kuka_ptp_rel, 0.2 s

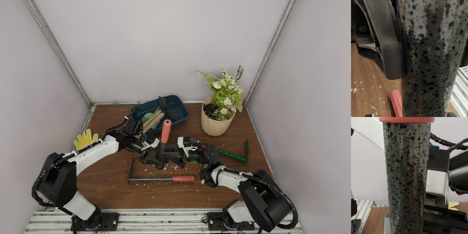R joints 32 79 26 70 -52 15, 211 -16 267, 8 98 18, 100 -7 -2, 22. L joints -30 94 65 -33 72 56, 216 -2 201, -34 -90 -27, -94 34 8, 56. Camera -127 -70 883, 65 1 -76, 0 -100 -1

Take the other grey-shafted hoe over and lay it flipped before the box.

R: GRIP(0.0)
L: PTP_REL {A1 0.05, A2 -0.01, A3 0.01, A4 -0.21, A5 0.05, A6 0.12}
L: GRIP(57.3)
